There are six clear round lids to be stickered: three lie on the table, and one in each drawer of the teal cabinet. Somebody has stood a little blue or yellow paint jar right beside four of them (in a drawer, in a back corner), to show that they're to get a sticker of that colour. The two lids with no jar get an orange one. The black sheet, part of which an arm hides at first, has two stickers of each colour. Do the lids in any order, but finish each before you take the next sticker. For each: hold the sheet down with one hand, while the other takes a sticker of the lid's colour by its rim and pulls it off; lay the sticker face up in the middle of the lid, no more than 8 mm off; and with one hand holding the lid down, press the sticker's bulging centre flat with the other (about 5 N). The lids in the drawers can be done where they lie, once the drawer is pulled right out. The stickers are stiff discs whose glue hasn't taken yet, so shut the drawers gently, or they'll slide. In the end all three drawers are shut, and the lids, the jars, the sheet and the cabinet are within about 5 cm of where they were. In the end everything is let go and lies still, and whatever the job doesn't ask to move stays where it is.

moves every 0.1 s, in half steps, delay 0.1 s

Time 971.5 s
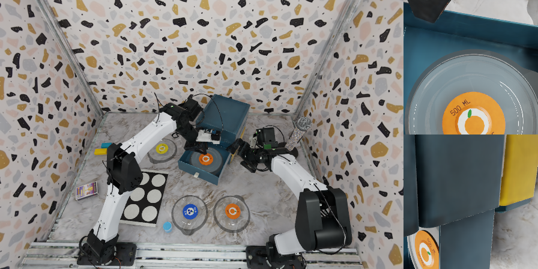C549 R533682378450573545570566471093 L505675378553585492475507403014

R478550510482510471500 L506520508
R484542514485510474500 L506526508498502496500
R491540513489510476500 L509524509498502496500
R501536511493508486500 L510520513
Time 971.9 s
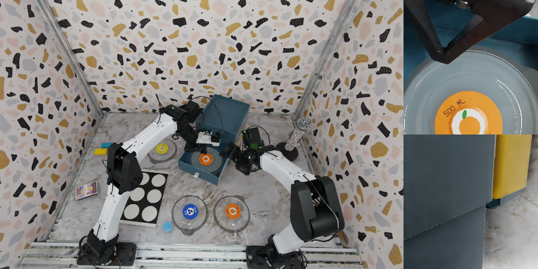C549 R528690378460583539577554466093 L504678377552585491475504403000

R503530512496506491500 L509528514498502496500
R503524512497504495500 L508532512
R501526511 L508534512
R498526510 L508534512497502499500
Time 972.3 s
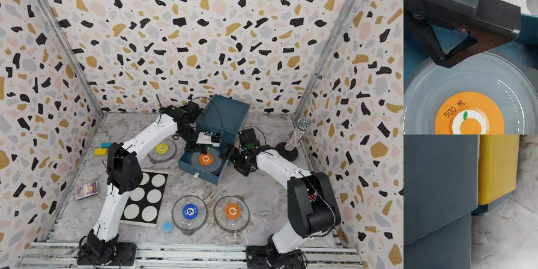C549 R529693378465585538579549463093 L505679378552585490475504403000

R497528508 L508530512
R499528503 L509522514
R501530497495502498500 L509520514
R501526497494502496500 L508520512
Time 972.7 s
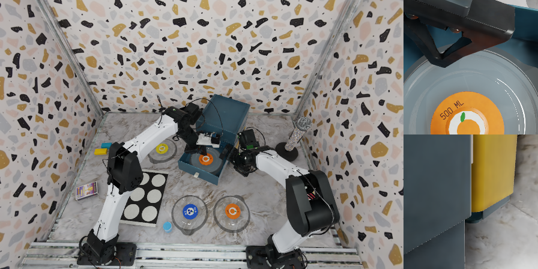C549 R529695378465586538579549463093 L504681377551585490475503403000

R501524497494502496500 L508520512
R500522500495502498500 L508516512
R499520498495502498500 L507508510
R499520498 L505498506
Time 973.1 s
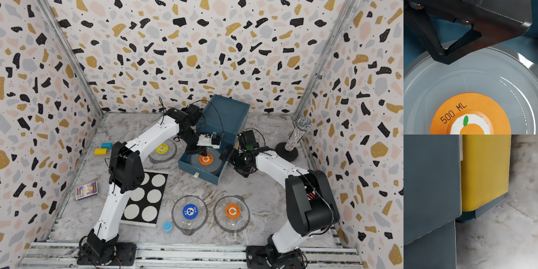C549 R529696378466586538579548462093 L505685379550586489475502403000

R497520499 L505490502502502495500
R497520499 L504490500
R497520499 L504492498
R499520498 L501492497
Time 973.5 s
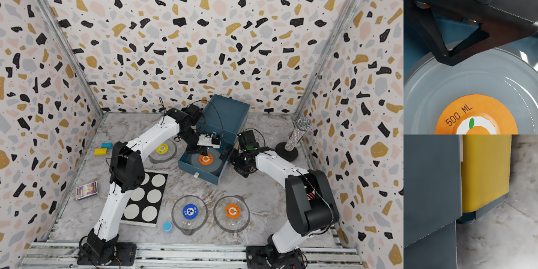C549 R529696378466586538579549462093 L505684379551585489475503403000

R500518496495500498500 L501496497
R503518492492500497500 L499496498
R502518490492500497500
R503518488492500497500
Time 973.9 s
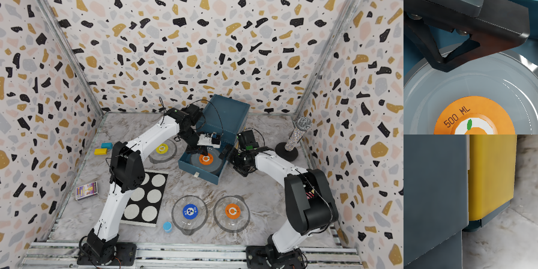C549 R528696380465585540578550462093 L506684379552585489474503403000

R503516488492500497500
R503516488492500497500
R503516488492498497500
R503516488492498497500
R503516488492498497500
R503514488492498497500
R503514488492500497500 L498504501
R504514489494500496500 L496510502499500503500
R504512489494500496500 L495516503
R503510492495500498500 L495522504498500505500
R503510492 L496526502
R503508492 L496530502
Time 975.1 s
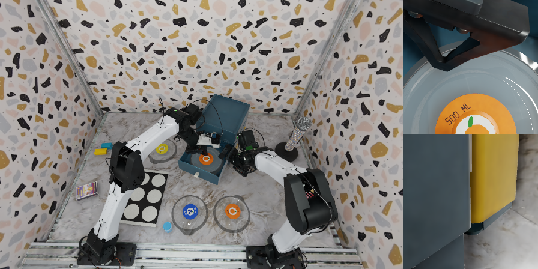C549 R528696380465585540578550462093 L505684379552585489475503403000

R503510492 L498534501
R503510492 L498536501495500504500
R503510492 L496536502495500504500
R503510492 L496536502
R503510492 L496542500496500506500
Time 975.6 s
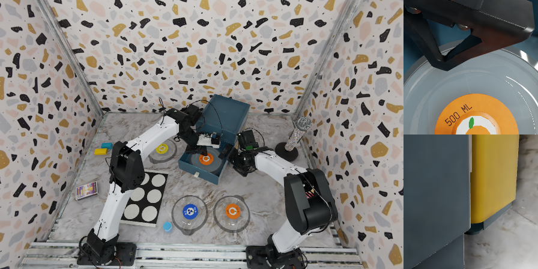C549 R528696380465585540578550462093 L505685380552585489475503403000

R503510492 L494542496495500509500
R503508492 L494542496494500510500
R503510492 L492544497494500511500
R504510494 L492544497494500511500
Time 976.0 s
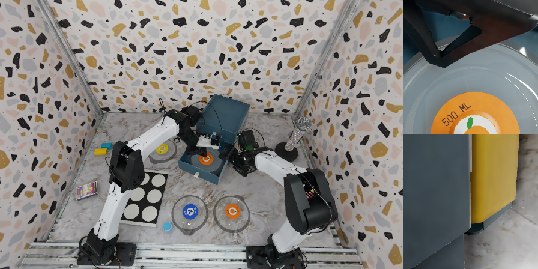C549 R528696380465585540578550462093 L505687380552585488475502403000

R503510492 L492544497494500511500
R503510492 L492542497494500511500
R503510492 L492542497494500511500
R503510492 L492536497495500509500
R503508492 L494526496497500508500
R503508492 L494526496497500508500
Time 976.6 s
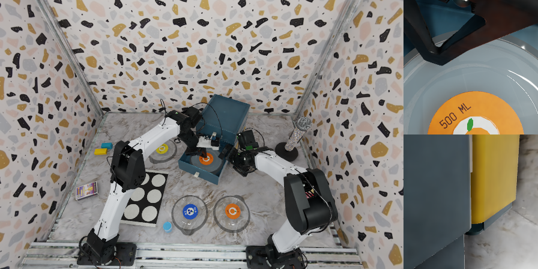C549 R528696380465585540578550462093 L505689380551585488475501403000

R503508492 L492526497497500508500
R503508492 L493524499497498508500
R503510492 L493524499499498507500
R503510492 L501496502502500499500
R503508492 L508468503505500491500
R501494502502500499500 L512446501507502488500
R497478512508500503500 L517428503512502483500
R498450514515498504500 L514422498512498479500
R500422513521498503500 L511416495513496476500
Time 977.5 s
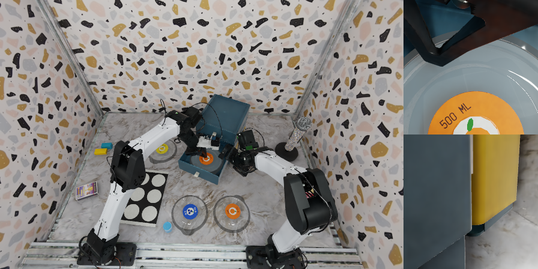C549 R528696380465585540578550462093 L505689380551585488475502403000

R510386506526498499500 L502392481513486467500
R517352503532498494500 L499366470515476457500
R518306505541498488500 L497336451517464443500
R521284503542500480500 L500312445525454431500
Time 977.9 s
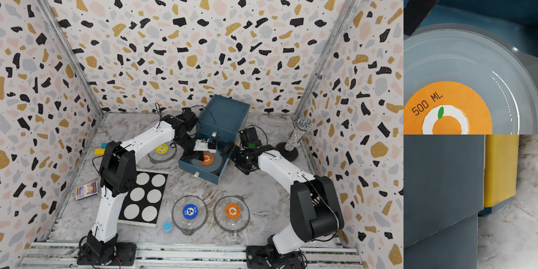C549 R530682379468583546579550465093 L500685372556583493483503401000

R528284518539502471500 L508312432528442423500
R539294530537508461500 L518320425529434420500
R553336566531514452460 L525356422527428421500
R564376594526520443460 L527382426527422421500
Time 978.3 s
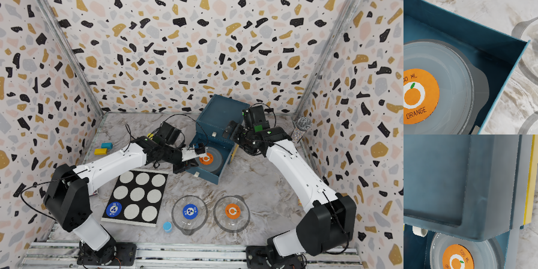C549 R532649386480575564585545473075 L497672354572567518513512402000

R573426627519524438469 L525424446525414422500
R580446646520528433489 L523448465525408422500
R577454641522526439495 L527466496525408422500
R575456626526526442500 L526472519525408422500
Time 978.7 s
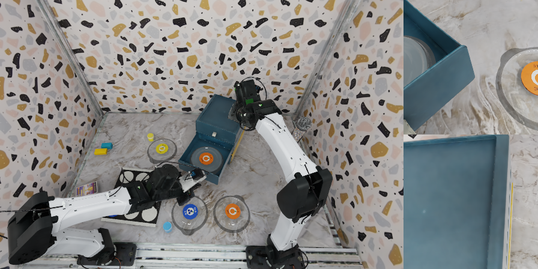C549 R537645406506573568592523467044 L500679339572554543542516411000

R568466588524524451500 L527464543526416424500
R555472565522520458500 L524462551524426429500
R540472539521516470500 L520438548521444433500
R530464530524512480500 L519422540519458438500
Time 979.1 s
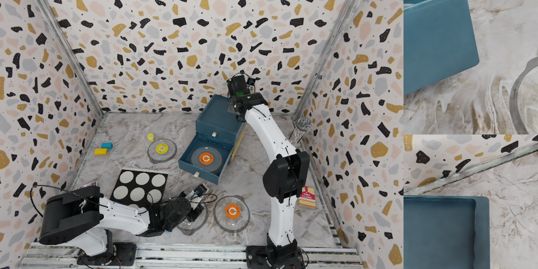C549 R545649420530567568591501459044 L503693340559541570570518431000

R521458521522508490500 L514410529514474445500
R516460515519504493500 L515414517511484453500
R510458513517502499500 L514422511508492461500
R510460511515502499500 L514432507506496466500
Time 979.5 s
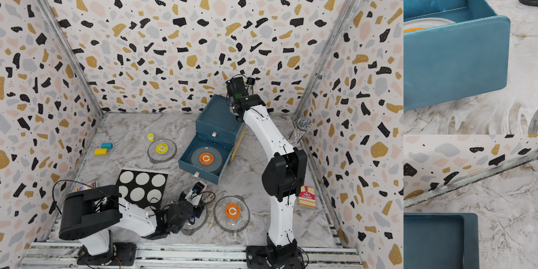C549 R547650422536562569590496456044 L503690344553528580581512442000

R509458509515502499500 L514440502504498471500
R509458509516502501500 L514444502503498474500
R508460507513502500500 L513450500503500479500
R505466502510500502500 L512456501502500481500
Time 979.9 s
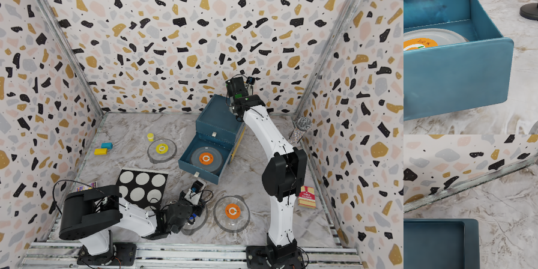C549 R547648423537560571590497456044 L504688344553525581582508443000

R504472498507500501500 L510462502502500486500
R501474497507500501500 L507474501502500490500
R503476496505500502500 L504490500
R502480495
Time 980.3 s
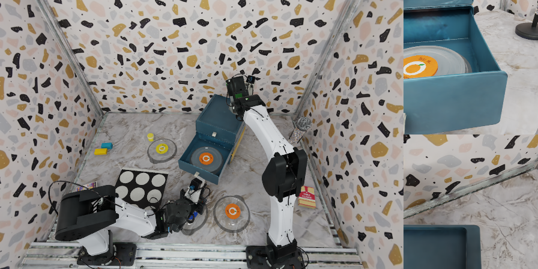C549 R547647423537559572590498456044 L505682345555519581583502444000

R501488497 L499506498
R500496500 L500506500
L500506500
R500504500 L500506500
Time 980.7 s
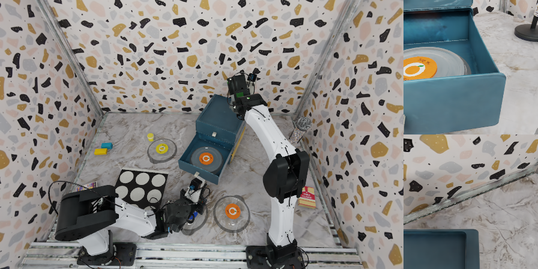C549 R547644423537557573590499456044 L505682344555519581582502443000

R500506500 L500506500
R500506500 L500504500
R499508498 L500504500
R499506498 L500504500
R500508500 L500504500
R500506500 L500504500
R500506500 L500504500
R500504500
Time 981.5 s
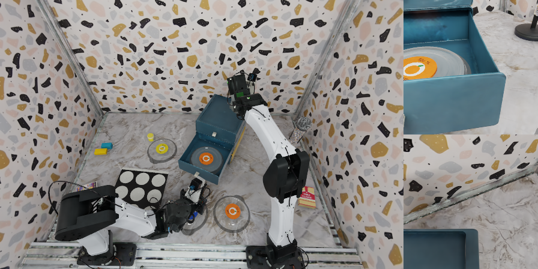C549 R547644423537557573590499456044 L505682344555519581582502443000

R498504501
R498504501
R498504501
R498512501
R498522501 L501502502
R498534501 L501504506
R500542500497500499500 L502504510
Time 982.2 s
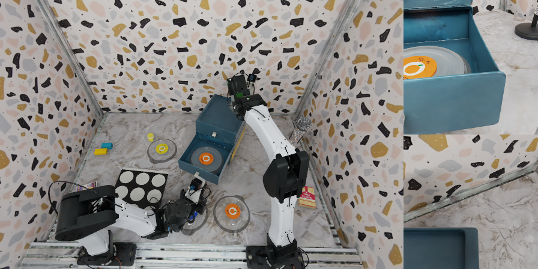C549 R547646423537558572590498456044 L505682344555520581582503443000

R500534500 L504506514
R500524500 L507504514499500503500
R500520500505500502500 L506504517
R500512500506500504500 L507504519
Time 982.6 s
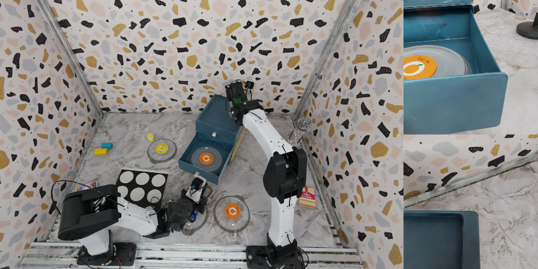C549 R547655422538561570590495456044 L506682346554520582583503445000

R499504503508500503500 L507510519
R498504501508500503500 L506512517
R500508500 L507508514500502504500
R500512500 L506506513
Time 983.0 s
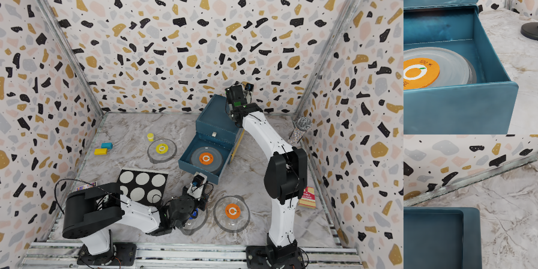C549 R547656423537559571590496456044 L506683348553521582584503445000

R499514498500500500500 L505504511
R500518496 L502508510
R500518496 L503508505
R500518496 L503506505
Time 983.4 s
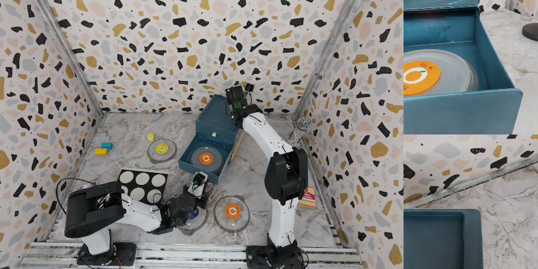C549 R547656423537558572590498456044 L507683350553521582584503446000

R499518494496500500469 L504506503
R499518494496500500469 L502504504
R499518494496500500483 L501504502
R497518495
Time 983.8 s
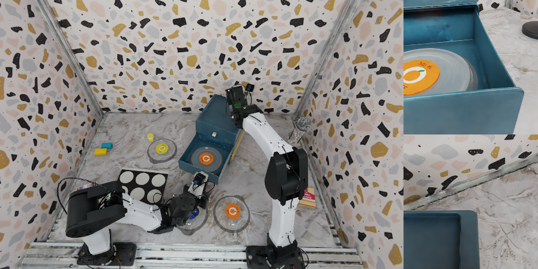C549 R548656423538557572589497455014 L507684350553521582583504445000

R497516495494498501500
R497516495494498501500
R496516495494498501486
R497516495494498501486
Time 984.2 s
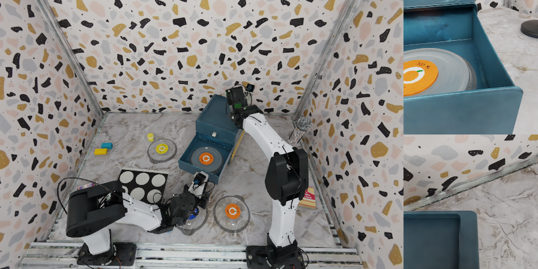C549 R548656423538557573589498455014 L507684350554521582583504444000

R497516495494498501487
R500514496494500501490
R498514496
R498512496
R498512496
R500512496
R501512497
R501512497
R500512496
R498512496
R498512496
R501512497 L503500505
R501512497 L504502509
R499512498 L507500514
R499512498 L513494518
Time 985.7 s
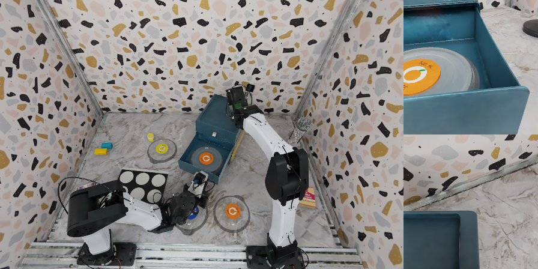C549 R548656423538557573589498455014 L507685351553522582583505445000

R499512498 L518488525503502496500
R499512498 L521486530
R499512498 L525490539503502496500
R499512498 L529490548
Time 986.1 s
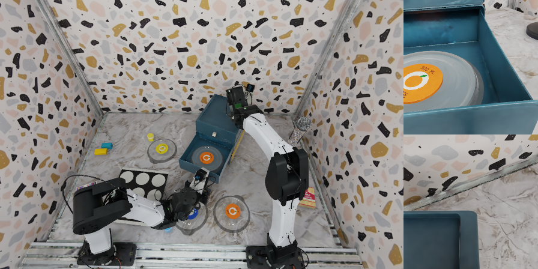C549 R548656423538557573589498455014 L509684355553521582584504445000

R499512498 L536490563505500496500
R498512496 L538488573505500496500
R498512496 L541488578506502495500
R499512498 L542488580505502496500
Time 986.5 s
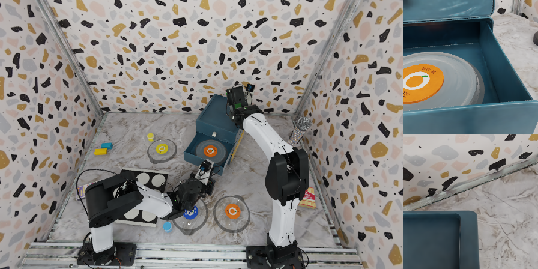C549 R548656423538557573589498455014 L514684367552519583584503446000

R499512498 L542490580505502497500
R499512498 L542492580505504497500
R498512496 L539494574
R499512498 L537496569
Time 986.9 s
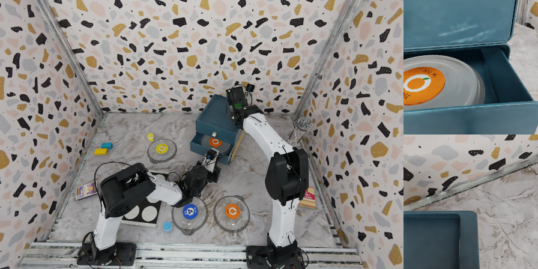C549 R548656423538557573589498455014 L519684379552516584584503447000

R499512498 L533498557503502501500
R499512498 L529500548
R496512497 L522498538
R496514497496498500490 L518496534501502502500
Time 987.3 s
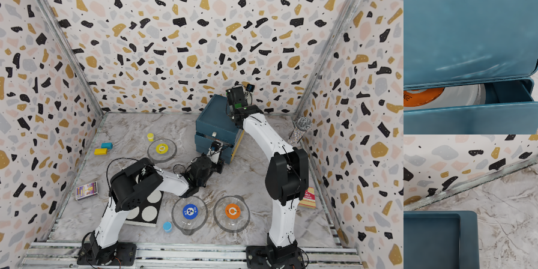C549 R548656423538557573589498455014 L524684389552514584585503447000

R490518494493496499490 L514492529502502499500
R484522490489494501490 L509490529504500498500
R477528484487492501490 L504484527505498496500
R467532478483488501490 L498478525505496496500
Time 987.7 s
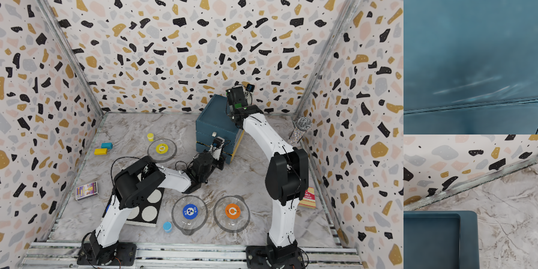C549 R548656423538557573589498455014 L525684392553514584584503446000

R461536474481486502490 L498472528506496495500
R455540470478484504490 L495468531507494492500
R453544467475482503490 L496466533507494492500
R453548465475482503490 L496464533507494492500
R453548465473482504490 L494464534507494492500
R452550463473482504490 L494464534507494492500
R452550463473482504490 L494464534507494492500
R452550463473482504490 L496464533507494492500
R452550463473482504490 L496464533507494492500
R452550463473482504490 L494464534507494492500
R452550463473482504490 L494464534507494492500
R452550463473482504490 L494464534507494492500
R452550463473482504490 L496464533507494492500
R452550463473482504490 L496464533507494492500
R468538475481488502490 L496474524506496495500
R484526485487494501490 L498484514503498496500
R494518492491496500490 L499486507
R502512499496500500490 L499488503501500497500
R504510500497502499490 L501482506503498496500
R505508502 L502474508506498493500
R505508502 L496476502504498494500
R503508501 L492480493504496494500
R501508502 L471496472501492497536
R500508500 L449512449497488499536
R500508500 L428534441494486501523
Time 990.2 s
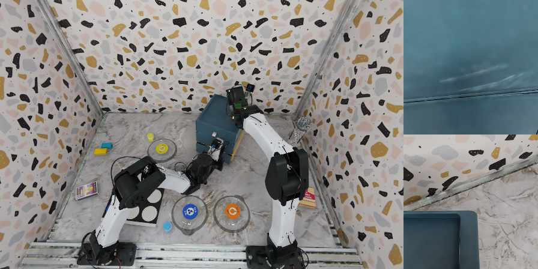C549 R548656423538557573589498455014 L523687391551515585585504448024

R500508500 L425532444495484498500
R501508502 L436526457497484493500
R501508502 L443526467498486492500
R501508502 L460510477500488491500
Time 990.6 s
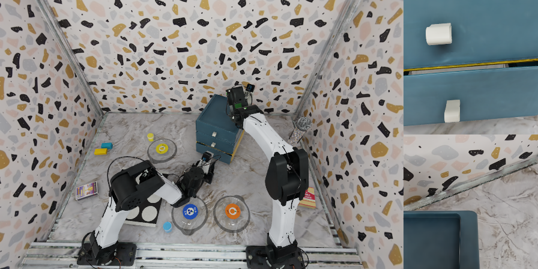C549 R548656423538557573589498455014 L510699382544524586588507453036

R500508500 L474502481500492491500
R500508500 L490494487503494492500
R500508500 L496492491501496493500
R501508502 L501490493501498493500
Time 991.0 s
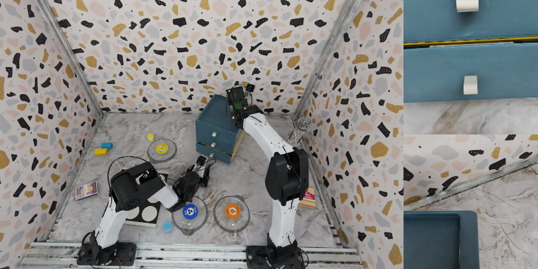C549 R548656423538557573589498455014 L506701380542523588590506456036

R501508502 L499494494
R501508502 L499496494
R500508500 L499498494
R500508500 L499498494
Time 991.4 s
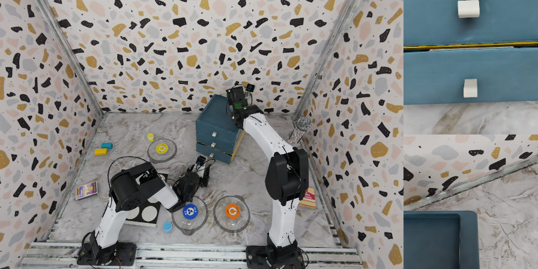C549 R548656423538557573589498455014 L506701380542522588590505456036

R500508500 L500496496
R501508502 L501496497
R501508502 L500496500
R501508502 L500494500
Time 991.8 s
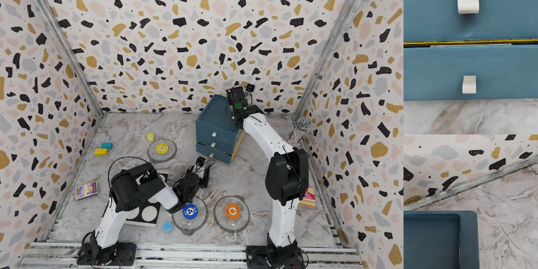C549 R548656423538557573589498455014 L506701380542523588590504457036

R500508500 L500494500
R500508500 L500496500
R501508502 L500496500
R501508502 L500496500
R501508502 L500496500
R500508500 L503496501
R501508502 L501496502
R500508500 L501496502
R501508502 L503496501
R501508502 L503496501
R501508502 L501496502
R500508500 L503496501
R500508500 L503496501
R500508500 L503496501
R501508502 L504498509
R501508502 L508500516498500501500
R501508502 L515504533497500504500
R501508502 L522514543495502504500
R500508500 L520526552493502508500
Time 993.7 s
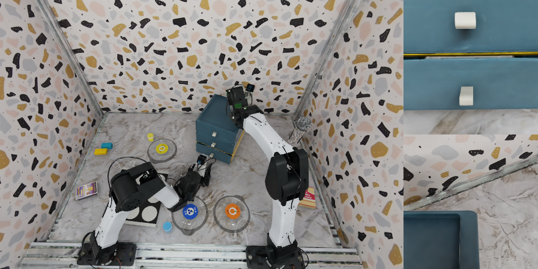C549 R548656423538557573589498455014 L508698382542520589590502457036

R500508500 L517546554488504512500
R501508502 L515564546485504516500
R501508502 L513570538486506518500
R501508502 L513566527487506515500
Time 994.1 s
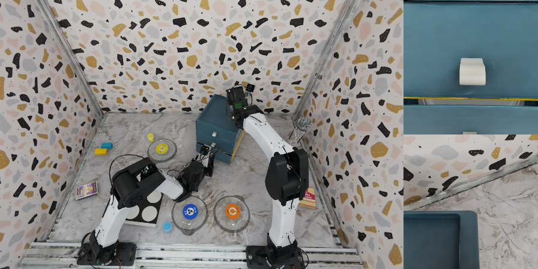C549 R548656423538557573589498455014 L511696391541520589591501458036

R500508500 L510560522489506514500
R500508500 L506554513491504513500
R500508500 L502550508491504513500
R501508502 L500550504493502512500
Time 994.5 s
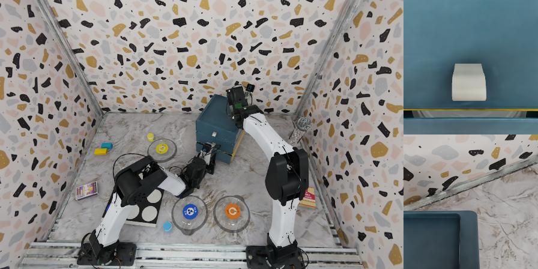C549 R548656423538557573589498455014 L513697394542521588590501457036

R501508502 L498550505493502512500
R501508502 L498548505494502510500
R500508500 L497548504494502510500
R500508500 L496544502494502510464
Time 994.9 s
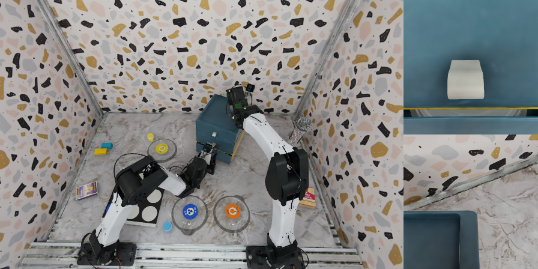C549 R548656423538557573589498455014 L513699394542523588590502456036

R501508502 L498526501494502507464
R501508502 L501506502499502503486
R501508502 L502504499499502503489
R500508500 L502504499499500503489
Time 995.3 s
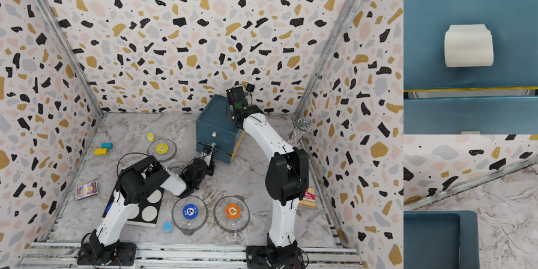C549 R548656423538557573589498455014 L513702394542526587590504456012

R501508502 L500504500499500503489
R501506502 L500504500
R503508501 L499504498
R501508502 L499504498
R501506502 L499504498
R500506500 L499504498
R501506502 L499504498
R501508502 L499504498
R500506500 L499504498
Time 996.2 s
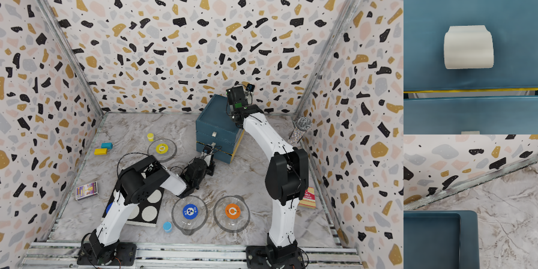C549 R548656423537558572589498455014 L513702394542526587590504456012

R498506501 L499504498
R500506500 L499504498
R501506502 L499504498
R501506502 L499504498
R500506500 L499504498
R500506500 L497504499
R500506500 L497504499
R500506500 L497504499
R500506500 L499504498
R500506500
R500506500
R500506500
R500506500
R500506500
R500506500
R500506500
R500506500
R501506502502500499490 L493500490
R502504504 L488498479
R502504504 L478498457
R501504502 L467498440
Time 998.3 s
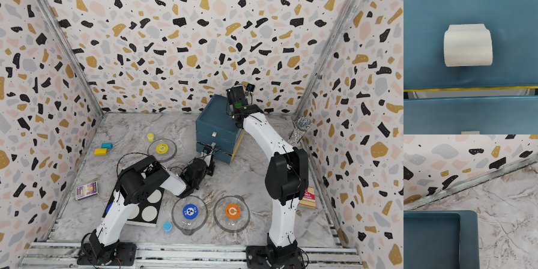C549 R548656423537558572589498455014 L512702393542526587589504455012

R501504502 L458498425
R501504502 L454498416
R501504502 L452496412
R501504502 L452494412
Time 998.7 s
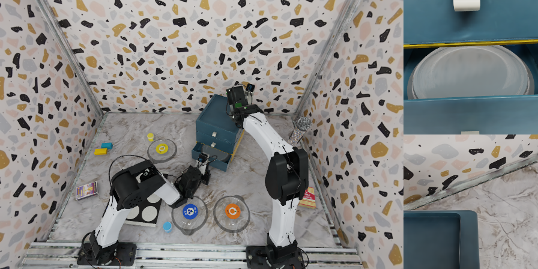C549 R548656423537558572589498455014 L507703382543526586589504455012

R501504502 L454492416
R501504502 L455492419
R501504502 L459490427
R501504502 L461492432
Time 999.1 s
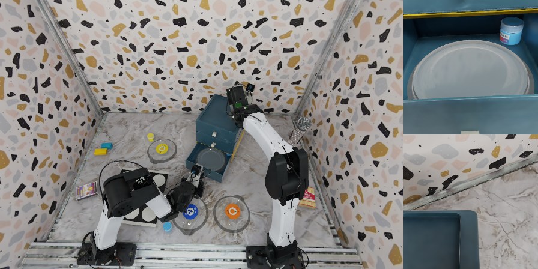C549 R548656423537558572589498455014 L500703368543527586589505454012

R501504502 L464492442
R501504502 L469492448
R501504502 L474492459
R501504502 L475492465
